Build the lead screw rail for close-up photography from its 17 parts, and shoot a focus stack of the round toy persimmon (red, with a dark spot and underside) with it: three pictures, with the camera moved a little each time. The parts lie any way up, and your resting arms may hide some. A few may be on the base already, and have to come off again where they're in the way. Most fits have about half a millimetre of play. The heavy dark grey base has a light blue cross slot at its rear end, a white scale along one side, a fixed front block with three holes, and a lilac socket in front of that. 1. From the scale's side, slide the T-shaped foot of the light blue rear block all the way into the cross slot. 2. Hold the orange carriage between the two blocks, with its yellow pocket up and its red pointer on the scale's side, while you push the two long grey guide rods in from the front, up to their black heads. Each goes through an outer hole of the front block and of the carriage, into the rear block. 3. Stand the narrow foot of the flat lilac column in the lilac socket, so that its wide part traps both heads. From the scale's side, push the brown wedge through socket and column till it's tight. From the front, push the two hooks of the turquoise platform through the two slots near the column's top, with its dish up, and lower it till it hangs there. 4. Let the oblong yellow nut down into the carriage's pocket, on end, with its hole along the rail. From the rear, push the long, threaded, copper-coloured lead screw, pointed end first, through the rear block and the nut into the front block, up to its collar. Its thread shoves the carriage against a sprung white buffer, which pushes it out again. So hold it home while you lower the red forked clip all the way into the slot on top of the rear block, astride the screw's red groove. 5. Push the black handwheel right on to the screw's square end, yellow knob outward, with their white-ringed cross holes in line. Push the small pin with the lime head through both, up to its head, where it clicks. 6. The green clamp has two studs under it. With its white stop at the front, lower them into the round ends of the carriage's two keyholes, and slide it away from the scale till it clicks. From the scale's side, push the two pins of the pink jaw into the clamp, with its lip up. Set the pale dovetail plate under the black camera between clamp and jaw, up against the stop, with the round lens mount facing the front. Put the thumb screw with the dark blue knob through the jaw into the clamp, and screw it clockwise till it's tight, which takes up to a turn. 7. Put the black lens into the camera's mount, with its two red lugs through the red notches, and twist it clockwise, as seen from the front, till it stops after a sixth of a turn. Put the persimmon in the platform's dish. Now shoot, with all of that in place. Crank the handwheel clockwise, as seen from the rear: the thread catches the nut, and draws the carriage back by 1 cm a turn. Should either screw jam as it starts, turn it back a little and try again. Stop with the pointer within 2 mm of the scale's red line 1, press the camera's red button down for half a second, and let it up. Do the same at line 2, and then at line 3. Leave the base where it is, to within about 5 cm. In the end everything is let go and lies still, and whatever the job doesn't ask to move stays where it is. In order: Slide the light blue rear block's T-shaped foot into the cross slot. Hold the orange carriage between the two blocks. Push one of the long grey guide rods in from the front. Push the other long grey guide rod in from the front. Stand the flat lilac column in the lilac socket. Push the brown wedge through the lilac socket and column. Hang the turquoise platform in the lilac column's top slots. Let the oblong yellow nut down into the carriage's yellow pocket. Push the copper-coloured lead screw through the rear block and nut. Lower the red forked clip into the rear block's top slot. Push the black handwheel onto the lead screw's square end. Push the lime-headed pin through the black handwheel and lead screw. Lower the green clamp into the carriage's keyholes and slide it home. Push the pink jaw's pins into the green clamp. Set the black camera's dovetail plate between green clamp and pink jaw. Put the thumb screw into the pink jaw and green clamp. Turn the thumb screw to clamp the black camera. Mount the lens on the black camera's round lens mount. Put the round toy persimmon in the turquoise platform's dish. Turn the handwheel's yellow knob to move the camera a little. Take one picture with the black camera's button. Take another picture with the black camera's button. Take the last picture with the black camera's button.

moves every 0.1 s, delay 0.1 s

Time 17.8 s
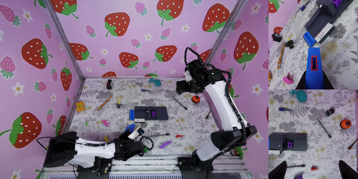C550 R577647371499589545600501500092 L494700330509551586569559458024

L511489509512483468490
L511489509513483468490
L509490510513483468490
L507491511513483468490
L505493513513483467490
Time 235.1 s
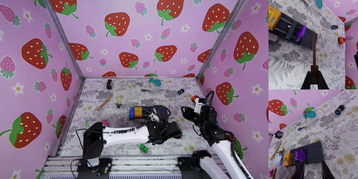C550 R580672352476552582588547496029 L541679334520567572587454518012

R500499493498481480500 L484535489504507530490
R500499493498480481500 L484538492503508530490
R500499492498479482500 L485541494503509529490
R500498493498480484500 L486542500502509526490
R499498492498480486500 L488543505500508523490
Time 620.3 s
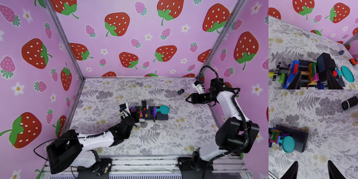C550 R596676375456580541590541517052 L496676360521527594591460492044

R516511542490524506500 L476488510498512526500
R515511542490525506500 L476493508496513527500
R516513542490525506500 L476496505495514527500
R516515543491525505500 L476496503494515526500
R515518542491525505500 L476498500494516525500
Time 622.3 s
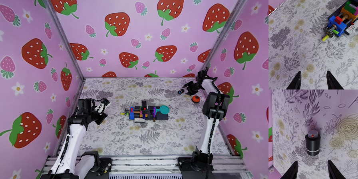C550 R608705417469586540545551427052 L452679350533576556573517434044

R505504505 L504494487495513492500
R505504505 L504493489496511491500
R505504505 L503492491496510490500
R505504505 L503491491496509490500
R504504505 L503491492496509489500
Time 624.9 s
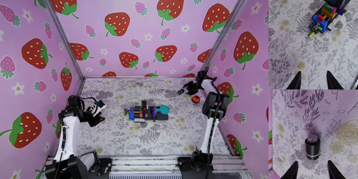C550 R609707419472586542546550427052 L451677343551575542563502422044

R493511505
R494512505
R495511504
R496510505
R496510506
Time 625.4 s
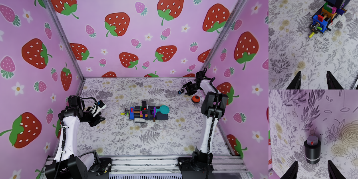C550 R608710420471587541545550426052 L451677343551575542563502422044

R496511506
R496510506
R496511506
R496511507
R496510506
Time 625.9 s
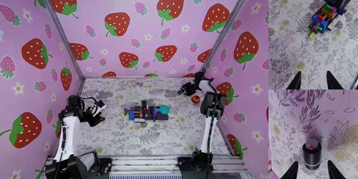C550 R607712421471587541545550426052 L451677343551575542563502422044

R496510506
R496510506
R496510506
R497509505
R498507504
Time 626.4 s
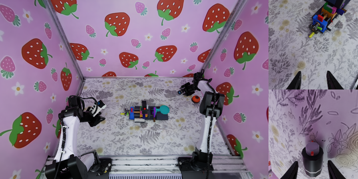C550 R606715423470586541545550426052 L451677343551575542563502422044

R498504503
R499504503
R499504502
R499504502
R498504502
R499504501
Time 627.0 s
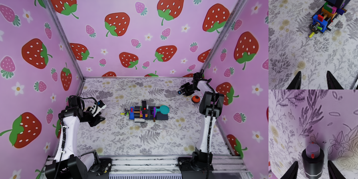C550 R606715423471586541545550426052 L451677343551575542563502422044

R499502501
hold
hold
hold
hold
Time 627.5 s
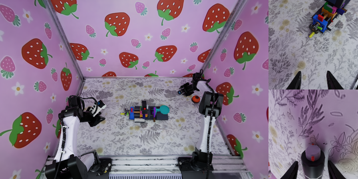C550 R606716424471587541545550426052 L451677343551575542563502422044

hold
R500500499500500500460
R500500499500500500460
R500500499500500500465
R500500499500500500465
R500500499500500500465
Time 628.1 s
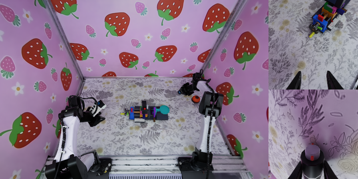C550 R606716424471587541545550426036 L451677343551575542563502422044

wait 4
R500487498
R500473497
R495464495500494494490
R491456494502489489490
R486461492503483484490
R481467487503480482490
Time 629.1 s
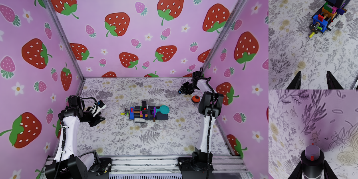C550 R604712422474589537553545429035 L451677343551575542563502422044

R483470488503478481490
R486473487503478480490
R490478487503478480490
R491480487502479480490
R491481487502478480490
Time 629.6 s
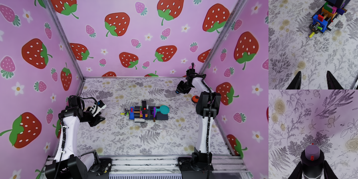C550 R595708418485593533581530449035 L451677343551575542563502422044

R491480488502478480490
R491481487502478480490
R492480488501478480490
R493481489501478480490
R494481490501478480490
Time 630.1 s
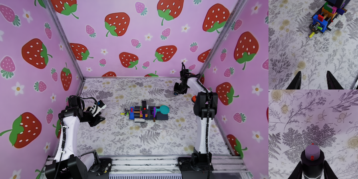C550 R590708414497596530596511474035 L451677343551575542563502422044

R494483488500478480490
R494483488500478480490
R495483489499478480490
R495483490499478480490
R496483491500478480490
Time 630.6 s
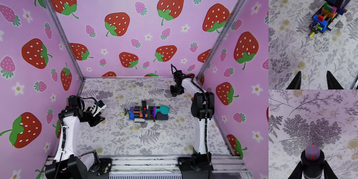C550 R585708411509596528600491499035 L451677343551575542563502422044

R496484490499478480490
R496484492499478480490
R495483496500478481490
R496484495499478481490
R496486494499479481490
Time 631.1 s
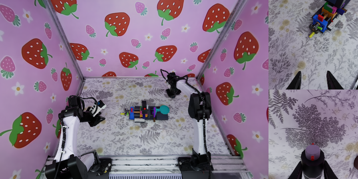C550 R581710407522594526592471527035 L451677343551575542563502422044

R497488493498479480490
R497491493497479480490
R498493495498482483490
R501494498499486486490
R503496499499490489490
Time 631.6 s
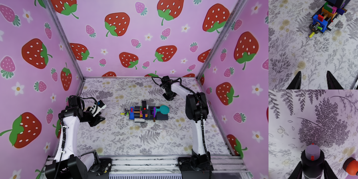C550 R578714404533590527575457550035 L451677343551575542563502422044

R504495500500493491490
R503497500500494492490
R502497498499495494490
R501493501501497496490
R501489504503500498490
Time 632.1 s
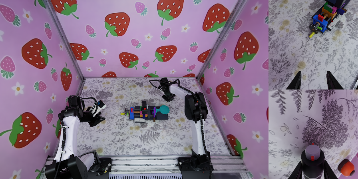C550 R578714404536588529569453556035 L451677343551575542563502422044

R502490504503500498490
R502490503
R502490502
R502491501
R502491501
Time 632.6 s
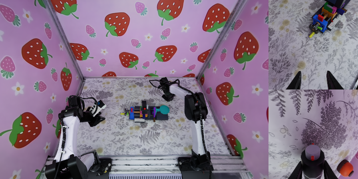C550 R578714405536588530569453555035 L451677343551575542563502422044

R502491501
R502491501
R501491501
R500492500
R499493500
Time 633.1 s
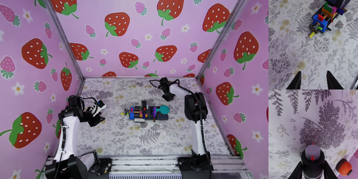C550 R578713405538587531568451555035 L451677343551575542563502422044

R499493501
R500493501
R500495501
R500497502
hold
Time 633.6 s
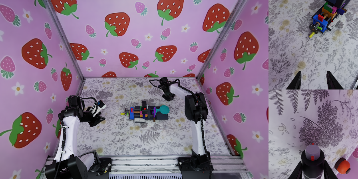C550 R578712405538587531568451555035 L451677343551575542563502422044

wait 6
R500502499
hold
hold
hold
R502506499
R504509499499501500490
R504510499
R504513498
R504516498
R504516497
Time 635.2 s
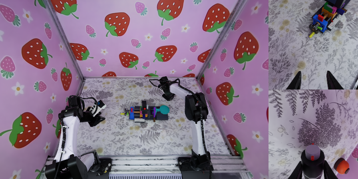C550 R578712405538587532568450554035 L451677343551575542563502422044

R504516497
R505516497498501499490
R503516497
R501515497497500499490
R501515496497500499490
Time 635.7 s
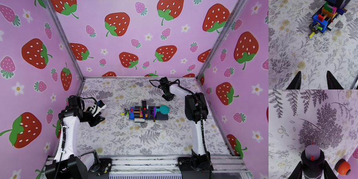C550 R578712405538587533568450554035 L451677343551575542563502422044

R501515496497500499490
R502515496497500499490
R503515496497500499490
R503515496497500499490
R502515496
R501513497
R501509498
R501503499
hold
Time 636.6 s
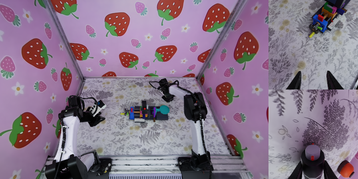C550 R578716405538587531567451556035 L451677343551575542563502422044

hold
R500500499500500500519
R500500499500500500519
R500500499500500500517
hold
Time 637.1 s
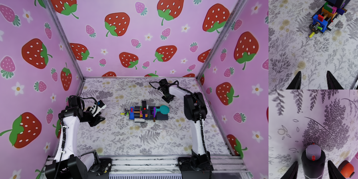C550 R578717404539587531567451556053 L451677343551575542563502422044

R499498501
R499498501
R499498501
R499498501
R499498501
R500498501
R500498501
R500498501
R500498501
R499498501
R500498501
R500498501
R500498501
R500498501
R499498501
R499498501
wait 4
R494487498501500501500
R487474496502500501500
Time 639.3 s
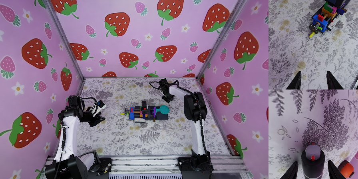C550 R578716404539587530567451556053 L451677343551575542563502422044

R483466492502500503500
R480460488502500505500
R492469487500500511500
R505482488498500517500
R509495490497499522500
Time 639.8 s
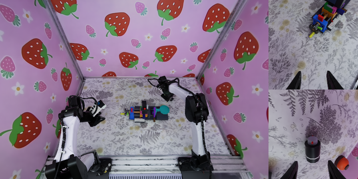C550 R574705402532589532570455555053 L451677343551575542563502422044

R513503490496498524500
R507505494498495526500
R499501497501493527500
R494496500504492528500
R494493502506491528500
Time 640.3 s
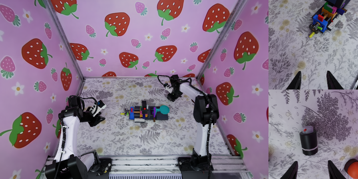C550 R582707399507596528580478555053 L451677343551575542563502422044

R494491503508491528500
R494491503510490528500
R491492503509491521500
R488494505509492517500
R487496507508492515500
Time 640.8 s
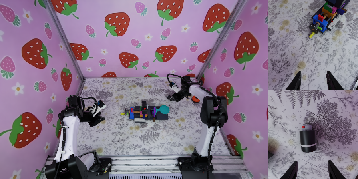C550 R585707399482592534582495557053 L451677343551575542563502422044

R488499506508492515500
R489500504507493513500
R494502502505495509500
R494502501504496505500
R493500501503497504500
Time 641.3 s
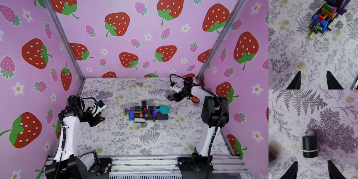C550 R584707401472588537579500561053 L451677343551575542563502422044

R493501500502497504500
R493501499502497504500
R493501498501497504500
R494501498501497503500
R495501498501498503500
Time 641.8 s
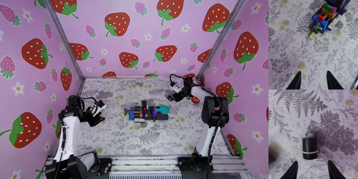C550 R583708401470588538579500562053 L451677343551575542563502422044

R497500499
R498499500
R499497501
R500497501
R501498500
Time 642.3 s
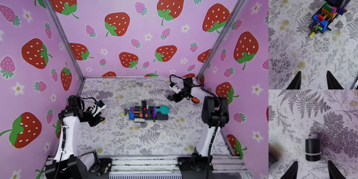C550 R582708401468587538578502563053 L451677343551575542563502422044

R501498500
R501498500
R501498500
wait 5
R499502501
R496504502
R494505504499500498500
R493506505
R495507507
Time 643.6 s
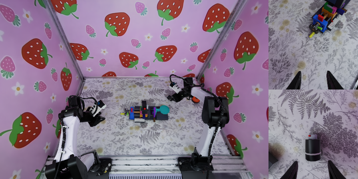C550 R582708401468587538578501563053 L451677343551575542563502422044

R494509510500501498500
R495509510
R495513510
R495516510
R495518509
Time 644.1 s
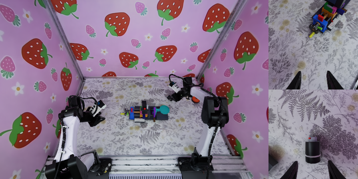C550 R581707402468586540578500563053 L451677343551575542563502422044

R495519509
R495519509
R495518509
R494519510
R494519510
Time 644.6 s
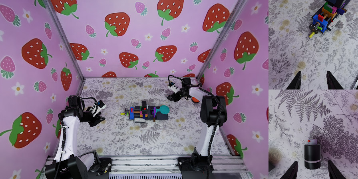C550 R580710403468586539578500563053 L451677343551575542563502422044

R494518510
R495518509
R495518510
R495518509
R497517506
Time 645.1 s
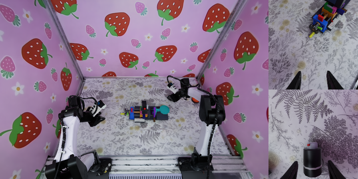C550 R579713405468586539578500563053 L451677343551575542563502422044

R498517502498500499500
R499517500
R499517499
R499517499497500500500
R499517499497500500500
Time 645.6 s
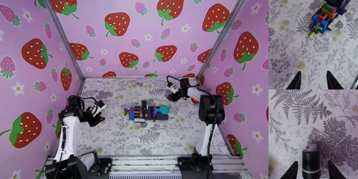C550 R579713406468586540578499563053 L451677343551575542563502422044

R499517498497500500500
R498517498496500500500
R498516498496500500500
R499512498
R499504500
R499498501
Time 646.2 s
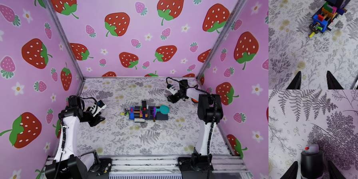C550 R579718405468587537578502563053 L451677343551575542563502422044

R499497501
R499497501
R499497501
R500497501
R500497501
R499497501
R500497501
R500498501
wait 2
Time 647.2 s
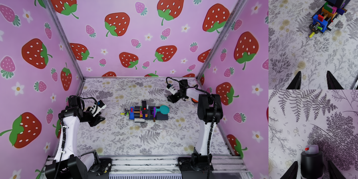C550 R579718405468587537578501563053 L451677343551575542563502422044

hold
R500499500501500499460
R500499500501500499460
R500499500501500500465
R500499500501500500465
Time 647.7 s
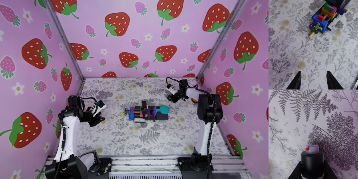C550 R579718405469587537578501563036 L451677343551575542563502422044

R501499500501500500465
hold
hold
hold
hold
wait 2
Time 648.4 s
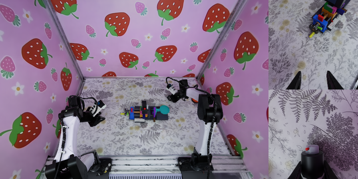C550 R579718405469587538578501563036 L451677343551575542563502422044

hold
R500488498
R500476497
R495464491502496498490
R490455488506492496490
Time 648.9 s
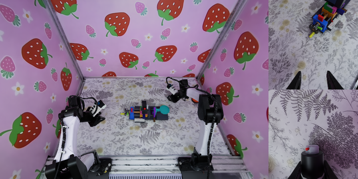C550 R579715404469588537578501563036 L451677343551575542563502422044

R483451489513487494490
R477454487517484492490
R476464485518483491490
R477468487519483491490
R479471488521484491490
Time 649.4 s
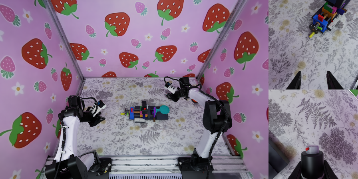C550 R570698396468582546565484574036 L451677343551575542563502422044

R480471489522484491490
R479472489523484491490
R479472490524484490490
R478475489524484490490
R479477488524484490490
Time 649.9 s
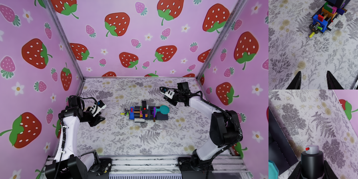C550 R562691387465574557545460580036 L451677343551575542563502422044

R479479488525485491490
R480481487525485491490
R479483486526486491490
R478484486526486491490
R477487486526486491490
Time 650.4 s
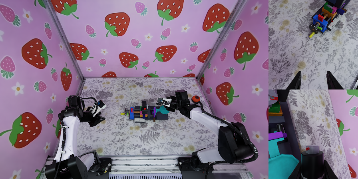C550 R554689376459563566523437575036 L451677343551575542563502422044

R476489486527486491490
R476495489525488492490
R477498492522491493490
R479497498519494495490
R485493503516497498490
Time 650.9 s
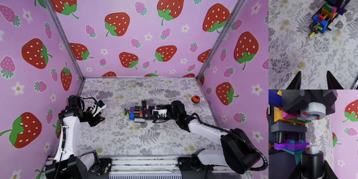C550 R545693366453554570502421562036 L451677343551575542563502422044

R487496506512499499490
R489498508509500500490
R488501508506501501490
R489501507505501501490
R490503505504501501490
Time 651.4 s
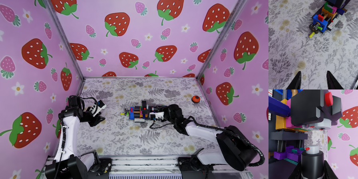C550 R541693366452548574500416554036 L451677343551575542563502422044

R492500505503501501490
R493496507503501502490
R496497507
R496497507
R496497506
